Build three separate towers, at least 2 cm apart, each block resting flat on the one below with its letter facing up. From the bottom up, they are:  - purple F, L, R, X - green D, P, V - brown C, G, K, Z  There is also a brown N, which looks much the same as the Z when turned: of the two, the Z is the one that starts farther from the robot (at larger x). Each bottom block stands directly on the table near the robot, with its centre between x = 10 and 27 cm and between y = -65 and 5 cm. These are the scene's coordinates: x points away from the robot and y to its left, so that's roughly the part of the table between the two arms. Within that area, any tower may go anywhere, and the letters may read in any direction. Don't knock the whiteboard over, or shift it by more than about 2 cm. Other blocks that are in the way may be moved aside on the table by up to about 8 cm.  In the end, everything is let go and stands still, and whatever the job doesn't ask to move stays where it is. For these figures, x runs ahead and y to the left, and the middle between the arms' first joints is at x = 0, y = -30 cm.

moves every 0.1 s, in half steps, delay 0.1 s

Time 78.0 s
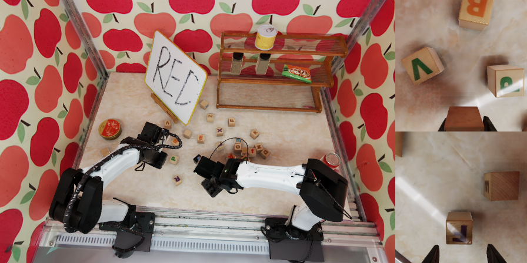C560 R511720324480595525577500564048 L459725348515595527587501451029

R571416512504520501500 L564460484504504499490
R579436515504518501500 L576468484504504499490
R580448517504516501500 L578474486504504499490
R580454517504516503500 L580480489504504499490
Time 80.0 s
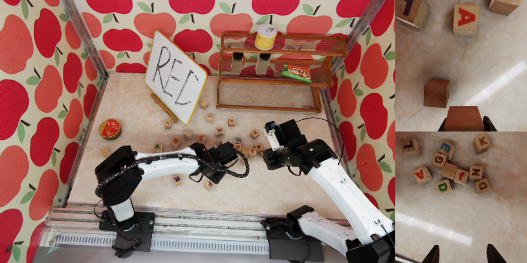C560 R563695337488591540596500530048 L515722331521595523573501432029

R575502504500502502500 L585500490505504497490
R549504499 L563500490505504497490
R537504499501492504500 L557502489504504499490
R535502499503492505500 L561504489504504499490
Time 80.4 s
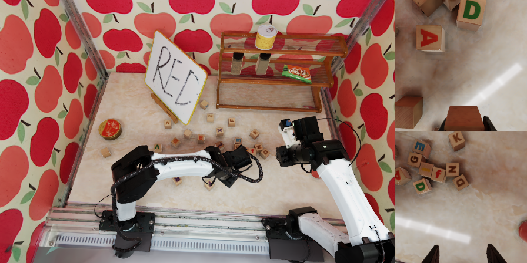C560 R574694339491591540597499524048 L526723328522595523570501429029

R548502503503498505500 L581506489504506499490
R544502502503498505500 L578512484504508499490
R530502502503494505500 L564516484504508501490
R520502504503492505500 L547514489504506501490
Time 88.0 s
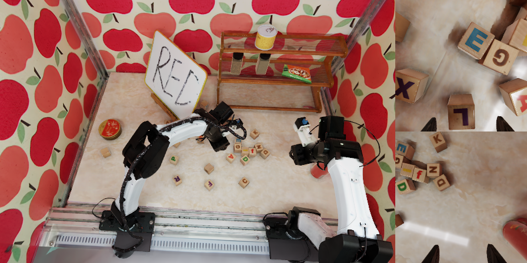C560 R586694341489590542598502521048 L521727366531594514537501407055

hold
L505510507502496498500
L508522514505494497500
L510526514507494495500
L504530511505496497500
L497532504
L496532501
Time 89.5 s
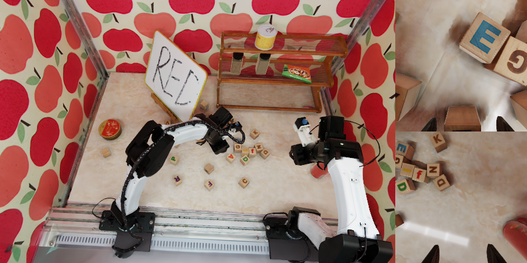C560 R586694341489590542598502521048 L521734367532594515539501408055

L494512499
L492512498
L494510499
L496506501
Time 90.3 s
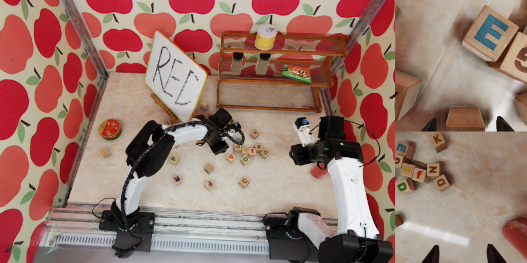C560 R586694341489590542598502521048 L521735367531594516540502408055

hold
L500502498498502502461
L500502498498502502461
L500500498498502502479
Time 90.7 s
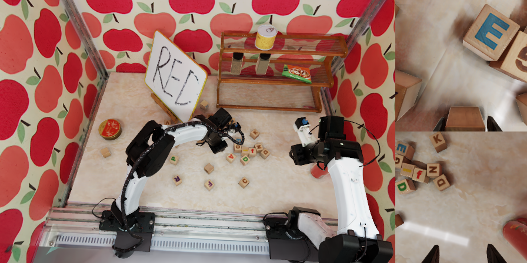C560 R586694341489590542598502521048 L521736367531594516540502408030

L500500498500502502487
L500500498500502500487
L500500498498500500487
R497498506498510500500 L495488493497500504490
R494496511496520499500 L488478490495498507490
R474490530494526499500 L488454488495494505490
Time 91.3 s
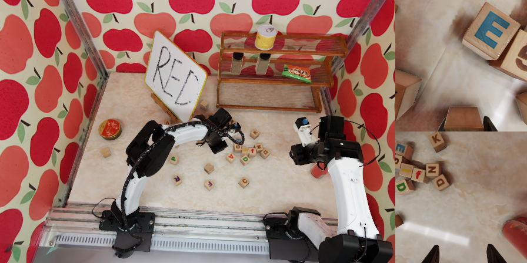C560 R586695341491590542598501518048 L520735366529595514540501408030

R454484550494528499500 L493432493498488502490
R462478548498524500500 L498436498502490498490
R462482550500526500500 L497424483507486493490
R455486553500524500500 L494416466510482492490
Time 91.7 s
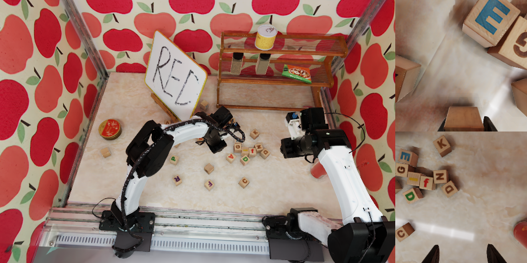C560 R579695346494593537599502510048 L518733364525596512544500410030

R444486559500520500500 L494410456510480490490
R437494563500516502500 L491420441510482490490
R439498562500514500500 L485436430508482491490
R437500561500512500500 L477450426507482493490
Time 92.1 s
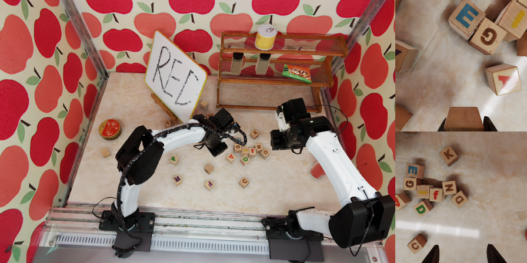C560 R570696353497594533600502505048 L516724355526595515550500413030

R435506561500510500500 L480452425507484493490
R438510559500512500500 L481454427508484491490
R438512557498512500500 L481458427508484491490
R436520559498512500500 L479466427508484491490
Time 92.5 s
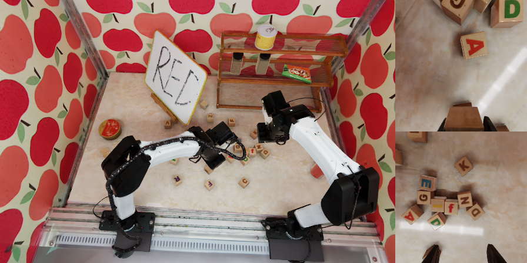C560 R560699361498596528600501502048 L513721341524596516553501416030

R435528561498514502500 L478472424508486491490
R443530552498512500500 L480476435508486491490
R445538551498514500500 L484482446508484491490
R445544551498516500500 L488488457508480491490
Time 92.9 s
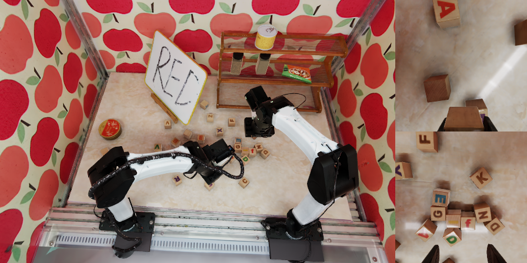C560 R551706368499597524600501498048 L509720328523596517556502417030

R448542547498516502500 L490492468508480491490
R458548541498516502500 L493500482508484489490
R466546530498514502500 L500504498509486487490
R471542525498512502500 L503506505509488487490
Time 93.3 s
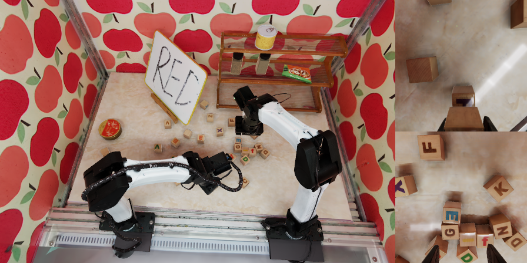C560 R546714373501598520600501490048 L507724322521596519561502421030

R473530521500508502500 L509498508509492487490
R476526518502506502500 L511496508509494487490
R479522514 L509496508508496489490
R481524513502504500500 L507498505506496491490
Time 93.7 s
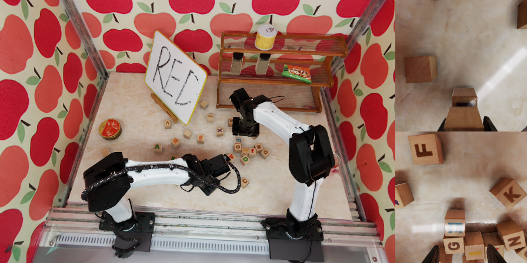C560 R545718374501598519599501486048 L507726322522595520563502422030

R482528507 L505498505505498493490
R485532503 L505500505505498493490
R487532502 L503500505505498495490
R490534498 L501498504505498495490
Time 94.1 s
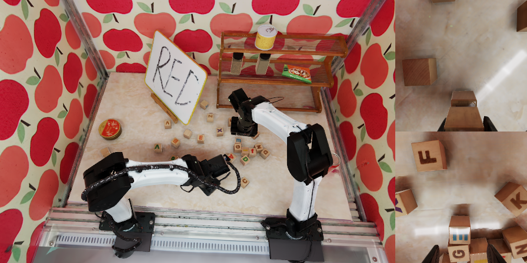C560 R544720376501598520599502485048 L508726322524595521563501422030

R493534497 L501496504505498495490
R493528497 L501496504505498495490
R492522498 L501496504505498495490
R492518498 L502494502505498497490
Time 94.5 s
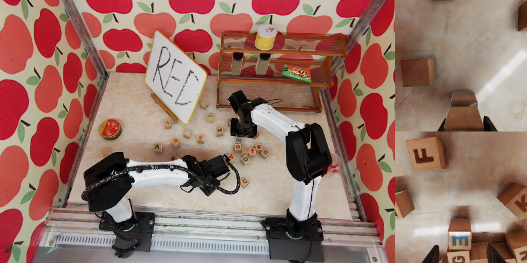C560 R544723376501598520599502485048 L508727322524595521563501422030

R493516497 L504490503505498497490
R494514497 L504490503
R496510497 L504490503
L502490502
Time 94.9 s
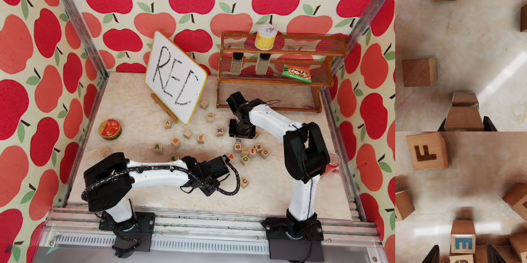C560 R542725375501598519599501486048 L508727323524594523564502423030

L502492500
L502496500
hold
hold
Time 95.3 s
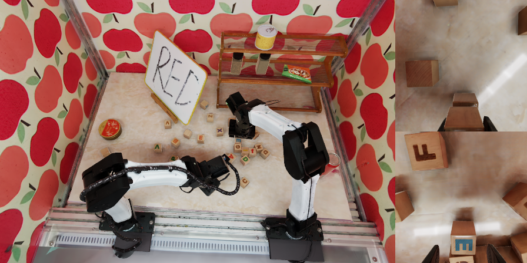C560 R543725375502598519599501485048 L508726323525594523564502423030

hold
R497514506502504502500 L504502499500500498490
R494526509503506505500 L506504499
R494530511503506505500 L506506499
R497530507 L504508501
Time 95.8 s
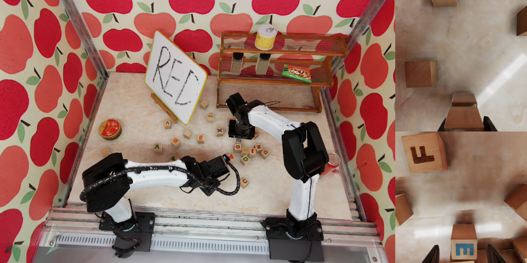C560 R542728376502598519599501483048 L509726323526594524564502423030

R497522507 L502510500
R497518504502502502500 L500512500
R497518504 L498514500
R498516502 L496514499
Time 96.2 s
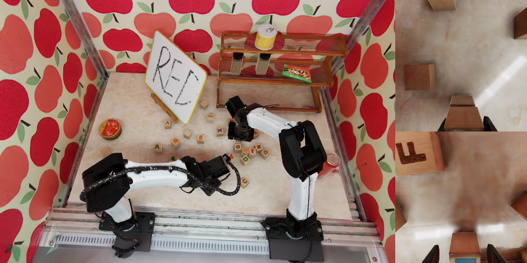C560 R542731376502598520598502482048 L509725323527593524564501423030

R500516498498500500500 L494516497
R501514494 L494516497
R501510496 L494516497
R501508496 L494514499
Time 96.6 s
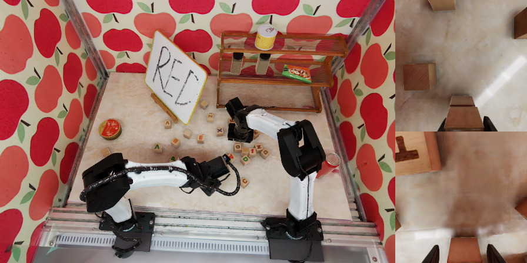C560 R543733375502598519598501482048 L509726323527593524564501423030

L494514499
L494514499
L496512499
L496512499
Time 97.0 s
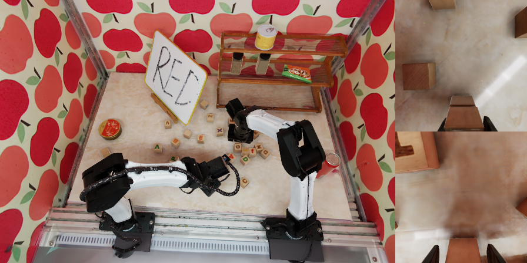C560 R543734375502598519598501482048 L509726323527593524564501423030

L498510500
L498508500
L498506500
L498504500
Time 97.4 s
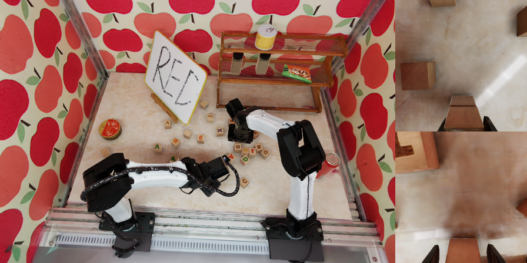C560 R543734375502598519598501482048 L509727323526594524564502423030

hold
hold
R500500500498500500469 L498502500498500502519
R500500500498500500469 L500500500498500502519
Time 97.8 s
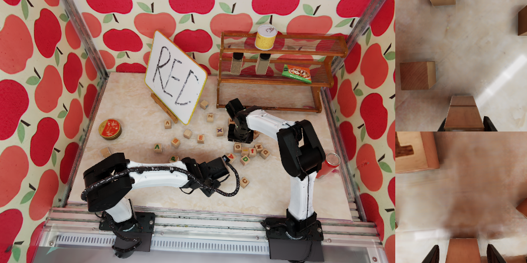C560 R543734375502598519598501482033 L509728323526594524564502423033

R500500500498500500483 L500500500498500500514
R500498500498500500488
R500498500498500500488
R500498500498500500488
R500494500 L491490494497502504500
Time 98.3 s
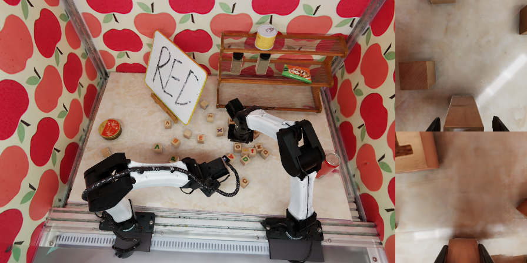C560 R543734375502598519598501482030 L509728323525594524564502423048

R500488502 L481484490496502509500
R501474504 L484456489496502509500
R503460507 L491424492497504506500
R504452513 L496410499501510496500
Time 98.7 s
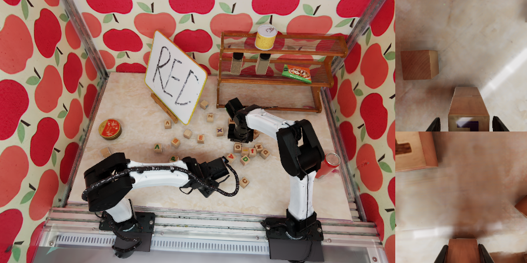C560 R543733375503598517598500482030 L506725322520596521564504423048

R504448513 L489412502502516492500
R503454519 L455442504501520494500
R503460527502496502490 L428464513501520496500
R503470527 L426480512500518498500
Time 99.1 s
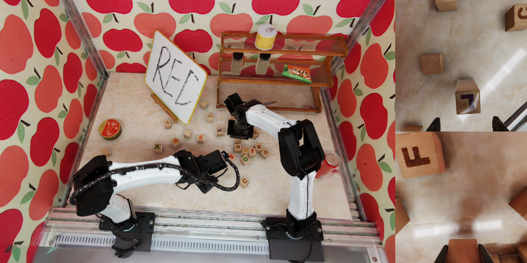C560 R542727378503598518598500482030 L503715324526594522559502420048

R505484525 L421498507500516500500
R506496522 L424508506500516500500
R506498523 L417514509500514500500
R504504521 L423516510500514498508
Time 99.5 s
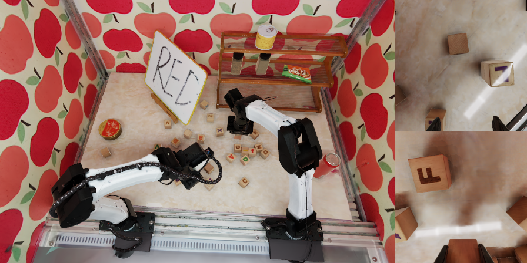C560 R542727381503598517599500483030 L488716326526594521557503418048

R505506515 L435518508500514498508
R504508511 L448520504498514498500
R502506511504496503490 L467514502501512496500
R502508511506498503490 L484514501501512494500
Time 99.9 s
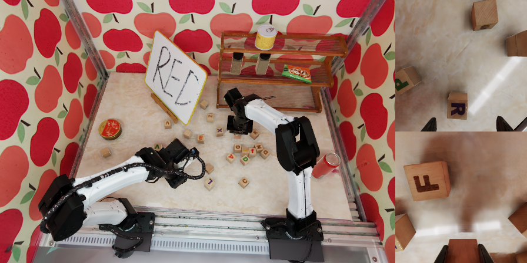C560 R542728382503599516599499483030 L477720328524595519556503417055

R504510509 L494516499503512493500
R505512507 L498518502503512493500
R505512507 L500514502503510493500
R505510507 L503508505503508493500
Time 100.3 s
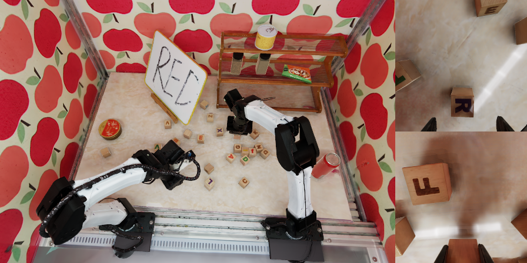C560 R542730382503598517599500484030 L475724327525595518553502415055

R505510507 L507506505503506493500
R505508505 L507510503503506493500
R505508505 L508512502501504494500
R505508505 L506512501501504494500
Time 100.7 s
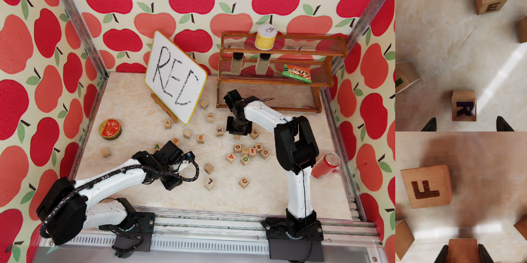C560 R542731382503598518599500484030 L475725328526595518551503414055

R505506505 L507506503501502494500
R505504505 L506504503
R506504503 L506500501
R506502503 L504502501
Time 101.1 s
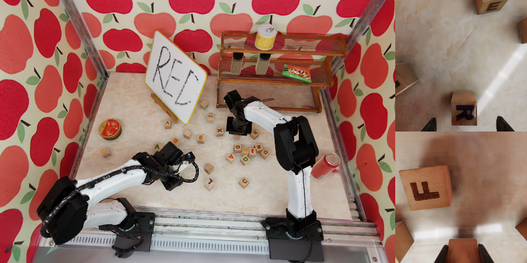C560 R542731383503598518599500484030 L475726328527594519551503414055

R506500503 L504502499
R503496505 L504502499
R501496504
R500496502
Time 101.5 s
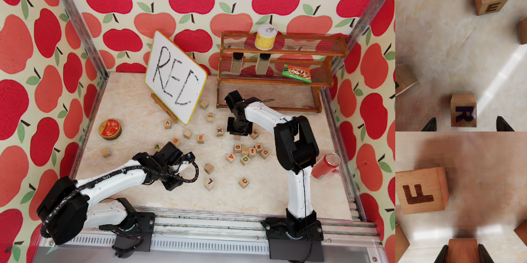C560 R542732383502598518599501484029 L476726328528594519551502414055

R498494500
R498494500
R500494500
R500494500
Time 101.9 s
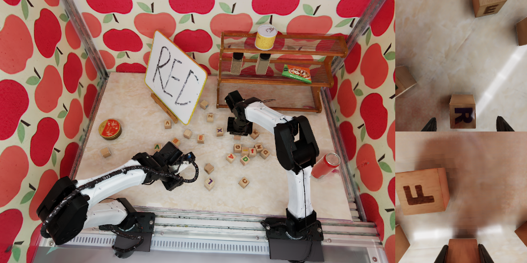C560 R542732383502598518599501484029 L476726328529594518550502414055

R500494500
R500494500
R500498502 L505512507505494497500
R499502504 L510524514507490495500
R499502504 L510524514507490495500
R499504504 L508522514505492497500
R500506502 L506518513505492497500
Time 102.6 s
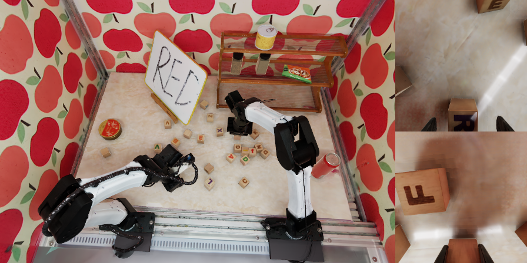C560 R542732383502598518599501484029 L476731328530593520552501415055

R500506502 L504518509504494499500
R500508500 L501518504
R500506502 L503512505
R500506500 L499510504502496502500
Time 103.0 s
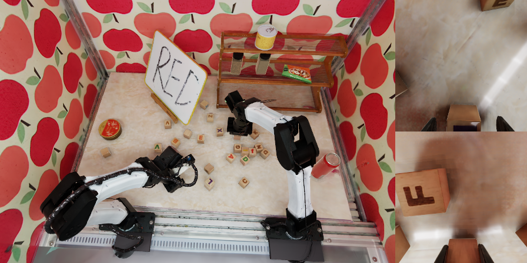C560 R542733383502598518599501484029 L476734328530593520553501415055

R500506500 L496512501499496504500
R500508500 L492514498497496506500
R500506500 L493512497499498506500
R500504500 L496508499
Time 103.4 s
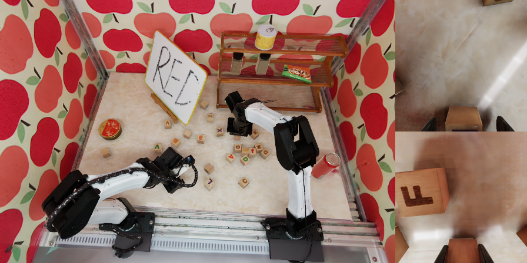C560 R542733383502598519599501484029 L476735328529594519553501415055

L498504500
L498502502
L498502502
L498502502
hold
R500502500498500500519 L498502502500498502461
R500502500498500500519 L498500502500498500461
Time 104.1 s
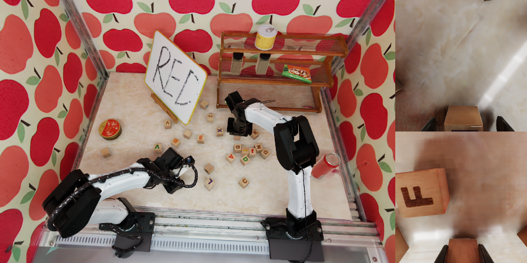C560 R542733383502598519599501484033 L476736328528594519553501415037

R500502500498500500515 L500500502500498500479
L500500500500498500487
L500500500500498500487
L500500500500500500487
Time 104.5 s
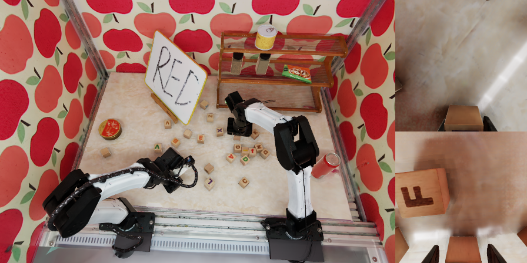C560 R542733383502598519599501484048 L476736328528594520554501416030

R503490494496498499500 L491494492495498503490
R504478489494496497500 L483486484492498509490
R502452490498484498500 L481460482492494509490
R499428494504474499500 L483434484492490509490
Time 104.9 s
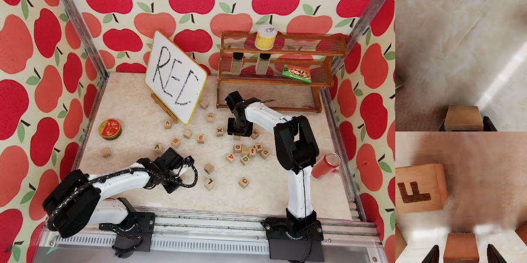C560 R543732382503599516599500486048 L474735327525595518555501417030

R499414485512460502500 L515408495497486504490
R496400477521452506500 L540398502502482500490
R499408461521454506500 L558414497500484498490
R504432450519460506500 L558434495500486500490
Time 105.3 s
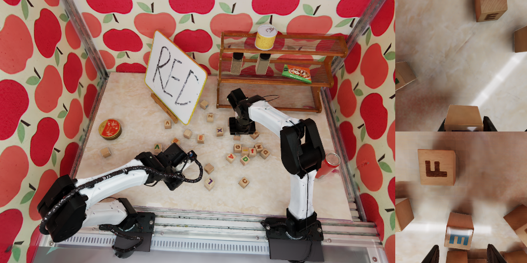C560 R544722378498598520600501504048 L481720327526594521559502419030

R501456451516466503500 L554452494500488502490
R502472445514466503500 L563460492500490502490
R501472443513466505500 L571458493502492498490
R498470447515468507500 L568462495502492498490
